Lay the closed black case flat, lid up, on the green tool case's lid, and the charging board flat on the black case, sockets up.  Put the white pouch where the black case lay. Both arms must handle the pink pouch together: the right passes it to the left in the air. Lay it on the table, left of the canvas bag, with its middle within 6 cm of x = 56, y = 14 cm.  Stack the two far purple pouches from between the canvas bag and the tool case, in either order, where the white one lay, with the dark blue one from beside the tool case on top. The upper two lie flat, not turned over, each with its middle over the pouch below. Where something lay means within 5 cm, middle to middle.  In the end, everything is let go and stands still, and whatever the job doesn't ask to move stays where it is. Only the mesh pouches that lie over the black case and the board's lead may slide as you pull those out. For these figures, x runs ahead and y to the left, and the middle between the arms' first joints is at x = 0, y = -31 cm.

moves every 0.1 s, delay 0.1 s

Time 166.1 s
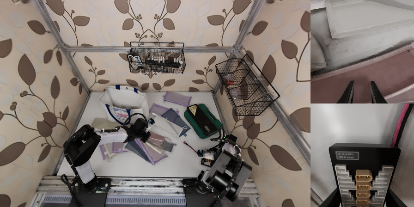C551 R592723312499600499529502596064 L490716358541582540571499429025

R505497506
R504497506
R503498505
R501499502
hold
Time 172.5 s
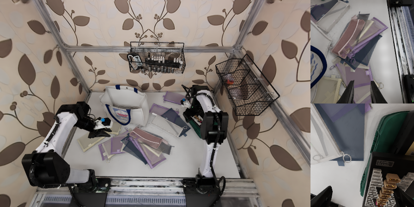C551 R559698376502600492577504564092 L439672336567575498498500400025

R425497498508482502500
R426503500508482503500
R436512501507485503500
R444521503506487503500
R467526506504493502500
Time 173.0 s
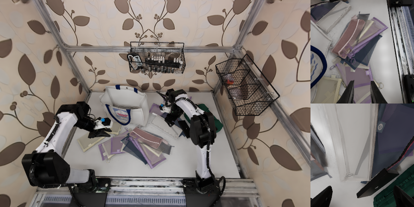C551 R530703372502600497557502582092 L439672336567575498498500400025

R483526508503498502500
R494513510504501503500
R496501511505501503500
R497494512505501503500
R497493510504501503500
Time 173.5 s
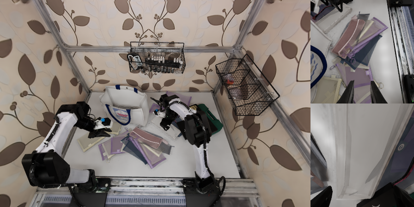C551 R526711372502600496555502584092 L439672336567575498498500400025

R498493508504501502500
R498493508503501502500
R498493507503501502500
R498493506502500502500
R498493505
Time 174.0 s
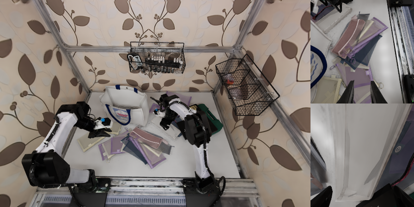C551 R526711373502600497555501584092 L439672336567575498498500400025

R498494504
R499496502
R499497500
R499498500
hold
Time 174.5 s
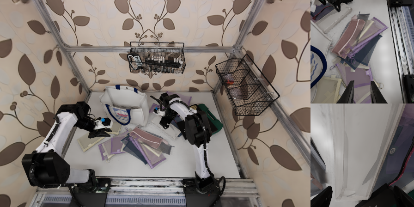C551 R525710374500600499555501584092 L439672336567575498498500400025

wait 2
R497500500500503500500
R493502501500506500500
R488505502500510500500
R486508502500512499500
R485516500499511499500
R487524498498508499500
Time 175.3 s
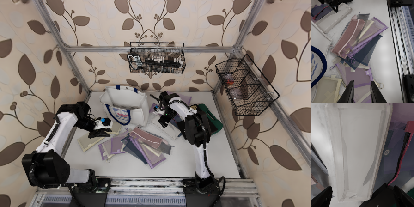C551 R523709376499600501563500578092 L439672336567575498498500400025

R491528498498505499500
R495529499498504499500
R497532496498502498500
R498533494497501498500
R499533493497500498500
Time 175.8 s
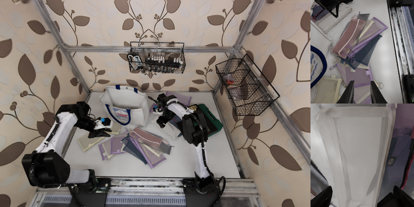C551 R521715377499600501567500575092 L439672336567575498498500400025

R499532493
R500530492497500498500
R500526493497500497500
R499518494498500498500
R499514495
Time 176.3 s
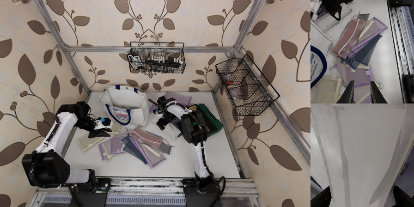C551 R521719376499600501567500575092 L439672336567575498498500400025

R499514494
R500513493498500498500
R500511494498500498500
R500508496
R500505498
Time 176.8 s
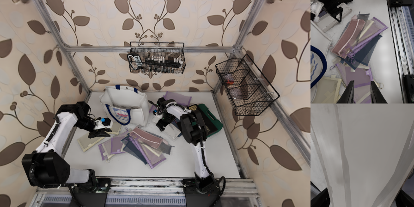C551 R521722375499600500567501574092 L439672336567575498498500400025

R501503499
R501503499
R501502499
R501502499
R501502499
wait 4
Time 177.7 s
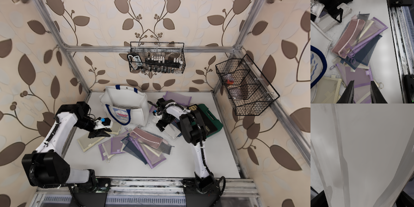C551 R521723375500600500567500574092 L439672336567575498498500400025

hold
R500500499499500500479
R500500499499500500479
R500500499499500500487
hold
hold
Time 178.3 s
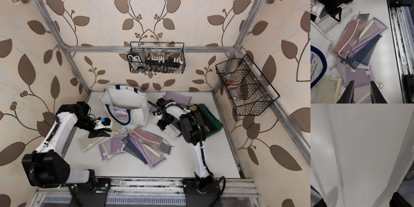C551 R521722375501600500567500575073 L439672336567575498498500400025

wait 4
R500493499
R500485499
R499472499
R499459498
R499448498
R499441498
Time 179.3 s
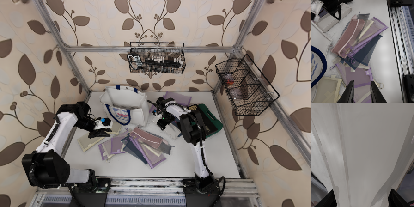C551 R521718374501600496567502574072 L439672336567575498498500400025

R513447480503499501500
R525453463504499501500
R538461448505498502500
R540467448507497503500
R541474454509497504500
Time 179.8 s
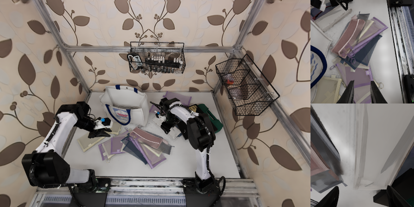C551 R531709356504599490566505575072 L439672336567575498498500400025

R539480458510497504500
R538483458510496504500
R538484457510496503500
R538487457510495503500
R538490457509495502500
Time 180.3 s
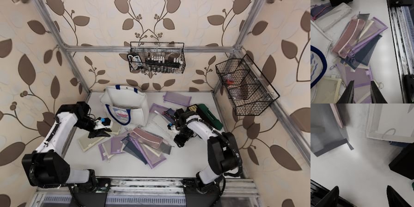C551 R549706333502600492566505575072 L439672336567575498498500400025

R529504468508495502500
R519517478507495501500
R509527491506495501500
R504530502508496501500
R500523511511498501500
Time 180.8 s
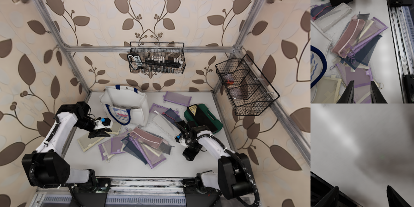C551 R557716319501600490564507577072 L439672336567575498498500400025

R499519514511498501500
R499514515510499501500
R500512514510499501500
R500505514509499501500
R500500513508499501500
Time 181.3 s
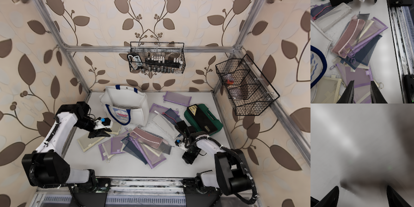C551 R557724319501600493563505577071 L439672336567575498498500400025

R500498512508499501500
R500498512507499500500
R500497512507499500500
R500497511507499501500
R500498512507499500500
R500498512507499500500
R500498512507499501500
R500497512507499501500
R500498512507499500500
R500497512507499500500
R500498512507499501500
R500491512507499500500
R500484512507499500500
R499471514508499501500
R499457516508499501500
R499442521508500501500
R499436521506502500500
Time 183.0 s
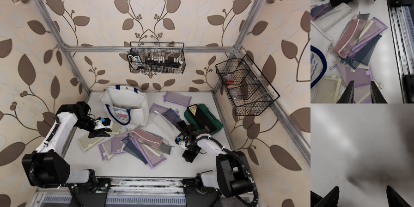C551 R557716323500600496563503578071 L439672336567575498498500400025

R497446532504507500500
R494459541502513499500
R492475551500518499500
R490482557501522499500
R489483561504523500500
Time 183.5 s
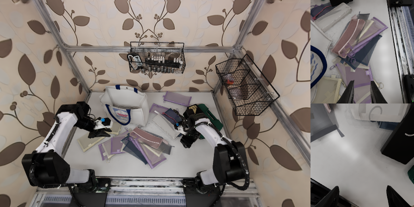C551 R553704341500600495572503569071 L439672336567575498498500400025

R489481563506524500500
R492483562506523500500
R495484561505523500500
R500489557504521500500
R503491553504519500500
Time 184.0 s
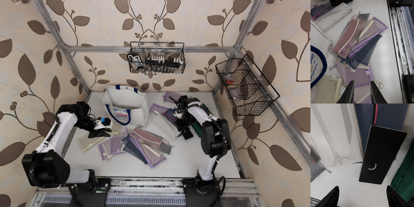C551 R549704366500600496588502548071 L439672336567575498498500400025

R504499539504515500500
R504506527504511500500
R502507514504507500500
R501506512506504500500
R501499511507503500500
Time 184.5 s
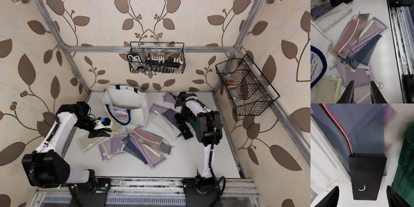C551 R550711374500600494593502537071 L439672336567575498498500400025

R501495509506502500500
R501491509506502500500
R501490508506501500500
R501490508505501500500
R501490507505501500500
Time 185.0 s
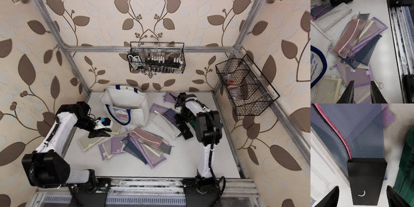C551 R550712375500600495593502536071 L439672336567575498498500400025

R501490506504501500500
R502490506504501500500
R502491505504501500500
R501491505504500500500
R501491504503500500500
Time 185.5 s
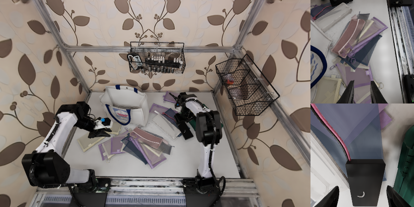C551 R550712376500600497594501535071 L439672336567575498498500400025

R500492503
R500494502
R500496501
R500497500
hold
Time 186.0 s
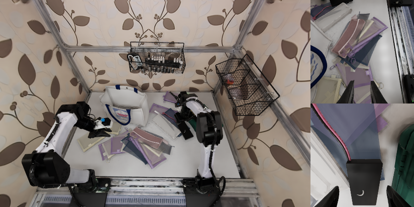C551 R550710377499600499594501535071 L439672336567575498498500400025

hold
hold
hold
hold
hold
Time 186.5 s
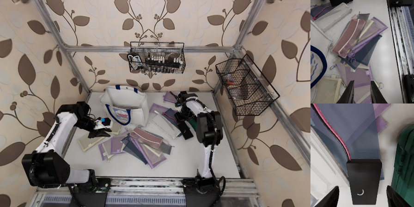C551 R550710377499600499594501535071 L439672336567575498498500400025

hold
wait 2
R500504502500499500506
R500508505500499500506
R500512507
R499516509500498500500
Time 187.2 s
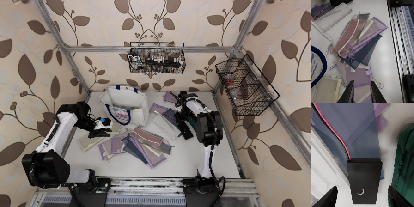C551 R550710377499600499594501535076 L439672336567575498498500400025

R499521508
R499526507
R500530504
R500533502
R501534500497499499500
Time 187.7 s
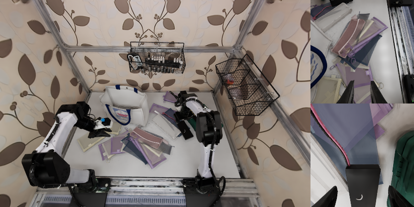C551 R550711380499600502594500535076 L439672336567575498498500400025

R501537497496499499500
R501537495496499499500
R501536495496499499500
R501531495496499499500
R501527496496499499500
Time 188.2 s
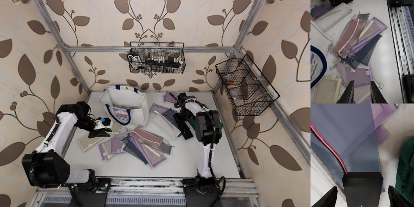C551 R549716380499600503594500535076 L439672336567575498498500400025

R501524495495499499500
R501524494495499499500
R502524494495499499500
R501523494495499499500
R501520493495499499500
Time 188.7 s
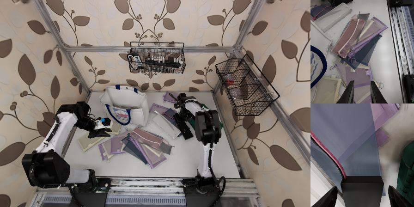C551 R549719380499600502593500535076 L439672336567575498498500400025

R501512495497499499500
R501504499
hold
hold
hold
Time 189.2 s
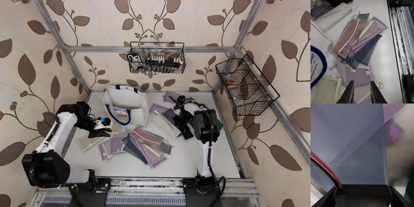C551 R550723379500600499593501536076 L439672336567575498498500400025

hold
R500499500500500500468
R500499500500500500468
R500499500500500500481
R500499500500500500481
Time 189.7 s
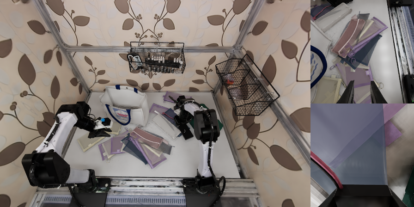C551 R550723379500600499593500536064 L439672336567575498498500400025

R500499500500500500481
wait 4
R500494500
R500489500
R500483500
R500476500
R498466501
R497457501
R497448499
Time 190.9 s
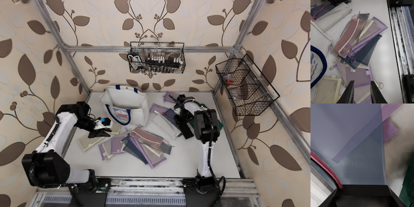C551 R550719379500600497593501536064 L439672336567575498498500400025

R497442498
R496444496
R496450494
R496464493
R496475492
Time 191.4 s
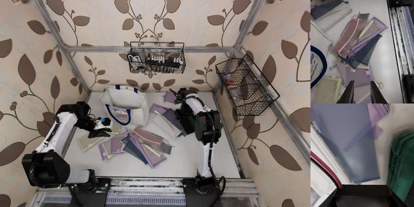C551 R550705380500600498593501536064 L439672336567575498498500400025

R496481494
R496482497
R495483499503500501490
R495483500504500501490
R496484500504501501490
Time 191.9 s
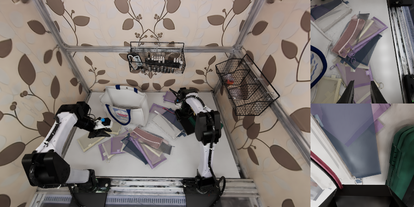C551 R549703378500600496593501537064 L439672336567575498498500400025

R497487501503501501490
R499493501
hold
R500504499
R501504499
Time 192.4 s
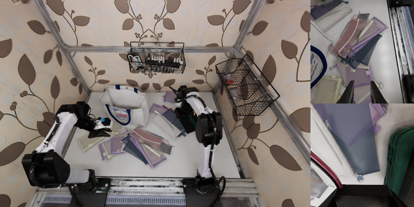C551 R549699379500600500593500536064 L439672336567575498498500400025

R501504499
R501504499
R501504499
R501504500
R501504500
R501504499
R501504500
R496500500502504501490 L504503501498495502540
R492496501505507503490 L507505502496490504540
R484488503511514506490 L515511505493478507540
R475477506518520510490 L521515506490468510530
R468466509523524514490 L526514511489457507521
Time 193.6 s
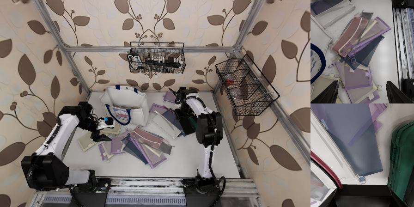C551 R547700377499600503596500526064 L444675335563578502511494401088

R465462512525526517490 L527512519490448504506
R465464513523527519490 L527508524491443496500
R466467513522527521490 L528503527493441489500
R466468510520527524490 L528496528494441480500
R466466509520526526490 L530490527495443474500
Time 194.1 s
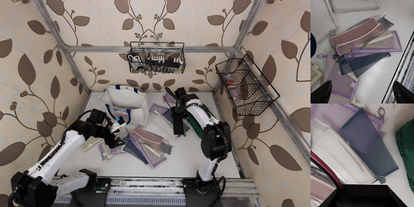C551 R536691375487595527599514498064 L456681335556580523561479423093

R466463508520525529490 L530483526495447468500
R466461508520524531490 L531478524495450463500
R467461506519522533490 L529474521493454458500
R467460504518521534490 L529471518493458454500
R467460502517519536490 L527467515491463451500
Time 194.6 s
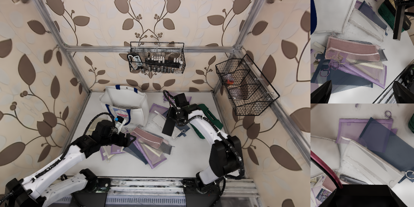C551 R527684371472584547587543475064 L467681336563563545577445468093

R467458501516518537490 L526464512490466449500
R469457499515515539490 L523461509488470447500
R470456497514514540490 L522459506487474445500
R472456494513512541490 L518458504485478444500
R473454491513511542490 L516456502483481443500
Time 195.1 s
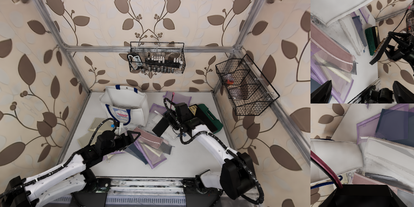C551 R519679364456566561558573464064 L477678334574538555543410505093

R476455494512508538490 L513455500483485444500
R479456497512506533490 L511455498484487445500
R483459504511504524490 L507459499488490455500
R487464507511502517490 L504464500491492463500
R490468509510501512490 L499467503496493473500
